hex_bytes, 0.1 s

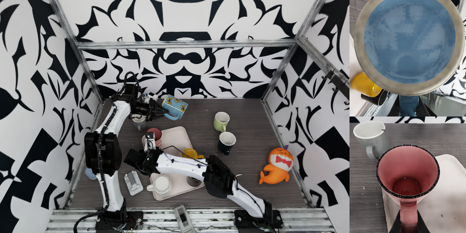R -111 787 424, 1 59 81, 100 -3 0, 17. L -44 639 532, 95 31 5, 31 -95 8, 17. Camera 893, 0 78 62, 100 0 0

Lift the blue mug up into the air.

7DD80C8167F27FE7EAFFF800800800800800800FFF
